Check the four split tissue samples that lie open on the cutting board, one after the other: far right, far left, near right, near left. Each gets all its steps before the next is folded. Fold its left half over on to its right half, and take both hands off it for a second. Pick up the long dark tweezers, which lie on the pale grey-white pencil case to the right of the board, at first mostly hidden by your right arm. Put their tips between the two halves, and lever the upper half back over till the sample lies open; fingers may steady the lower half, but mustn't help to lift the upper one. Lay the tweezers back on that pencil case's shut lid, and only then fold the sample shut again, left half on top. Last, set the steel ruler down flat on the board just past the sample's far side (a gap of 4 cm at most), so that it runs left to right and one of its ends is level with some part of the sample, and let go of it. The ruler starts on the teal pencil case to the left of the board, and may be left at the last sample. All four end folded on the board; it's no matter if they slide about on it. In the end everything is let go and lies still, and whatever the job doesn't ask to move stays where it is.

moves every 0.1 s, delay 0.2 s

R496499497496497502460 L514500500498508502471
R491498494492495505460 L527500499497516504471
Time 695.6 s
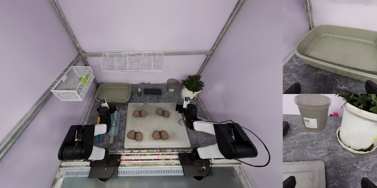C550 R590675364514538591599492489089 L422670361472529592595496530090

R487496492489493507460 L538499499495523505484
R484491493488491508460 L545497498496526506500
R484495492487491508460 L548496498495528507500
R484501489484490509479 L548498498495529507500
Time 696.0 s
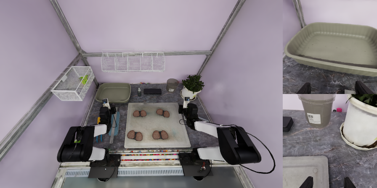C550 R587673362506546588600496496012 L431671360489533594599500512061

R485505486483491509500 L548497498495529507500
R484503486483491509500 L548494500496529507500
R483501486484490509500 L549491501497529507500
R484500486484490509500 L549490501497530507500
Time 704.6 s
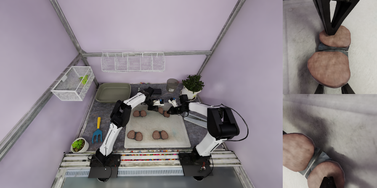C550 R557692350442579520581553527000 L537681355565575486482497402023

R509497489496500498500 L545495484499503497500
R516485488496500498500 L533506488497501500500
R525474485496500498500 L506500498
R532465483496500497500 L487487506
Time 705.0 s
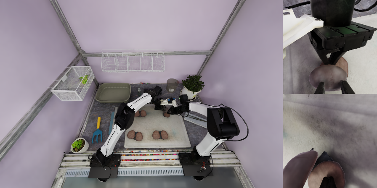C550 R557692350441579519580553527000 L550679350566573483477498403023

R533457485 L475481508
R522461492502498499500 L477480508
R522462492504498495540 L471477509502500498500
R526464489504499491540 L468471508504502496500
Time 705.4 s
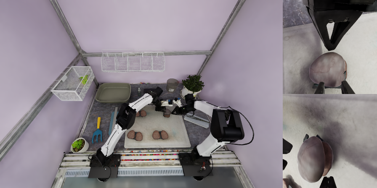C550 R568685346444581516582553522000 L546681351564575482481493402023

R530463490504500488525 L466469507505502495500
R537464491506501486500 L464469510505502494500
R541469489505501484500 L463472510505503493500
R540475487504501485500 L467474508505504493500
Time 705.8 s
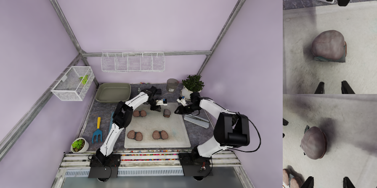C550 R575678343451586517586545522039 L535682353563576482482492402023

R542479487504501484500 L465476506504504494500
R544481487505500484500 L465476506504504494500
R542482488505500484500 L467475505504504494500
R544481488505500483500 L479474502504503494500
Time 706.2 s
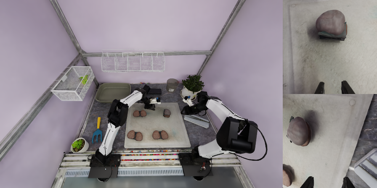C550 R588675339464592518593532520039 L523682357563575482482492402023

R542480488505500483500 L491473499504504494500
R540479489505500484500 L500473496504504494500
R529481492505500488500 L503473496504503494500
R524481494505499489500 L503473496504503494500
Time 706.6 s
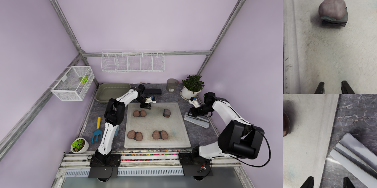C550 R602673335479596520597517518039 L517682359564575483482493402023

R522480496505499490500 L503473497503502494500
R521480496505500491500 L503475499503502495500
R520480497505500492500 L503484499502501497500
R517480498505500492500 L502493500
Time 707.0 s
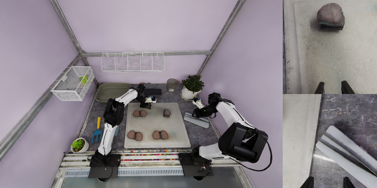C550 R607673333485597520598511518039 L517677358567573483480496402023

R515479499505500493500 L501498501
R513479499506500493500 L500499502
R513479499506500494500 L500499502
R513480499506500494500 L501499502
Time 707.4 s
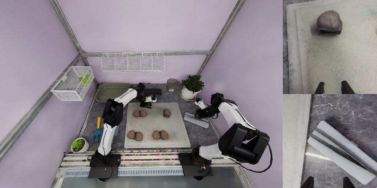C550 R611672332490597520598507518039 L517676358567572483479496402023

R511481500505500494500
R508482501505500495500
R505482502505500496500
R504482502505500497500
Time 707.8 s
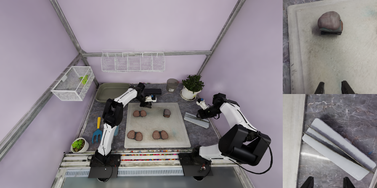C550 R613671331493598520598504518039 L517675358567572484479497402023

R504482503505501497500
R504482503506501497500
R504484502505501497500
R502491500503500499500
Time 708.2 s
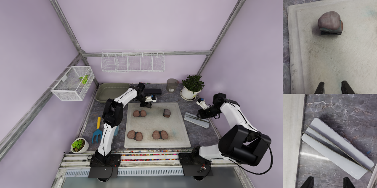C550 R614669332494597522598502518039 L517675358567572484479497402023

R501497500
hold
hold
hold
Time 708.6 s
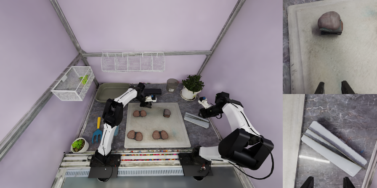C550 R615666331496597525598500518039 L517675358567572484479497402023

hold
hold
hold
hold
R499502501
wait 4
